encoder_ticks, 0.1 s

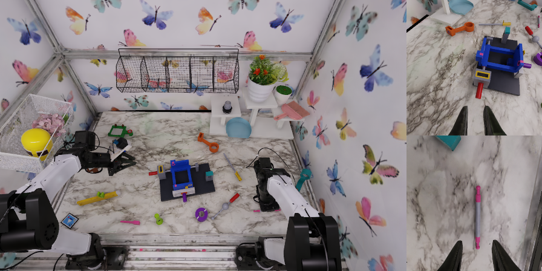R joints 1 73 41 -58 16 88, 182 -343 71, 2 -26 -97, -100 -6 0, 35. L joints 7 84 57 -38 51 59, 318 212 174, 34 -74 -57, -91 -42 0, 21. Camera -125 -75 881, 63 -1 -77, 0 -100 1
2062,2882,2518,1392,2228,3047,35,2123,3004,2694,1615,2629,2719,21

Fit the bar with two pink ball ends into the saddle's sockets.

2052,2886,2497,1446,2227,3025,35,2123,3004,2694,1615,2629,2719,21
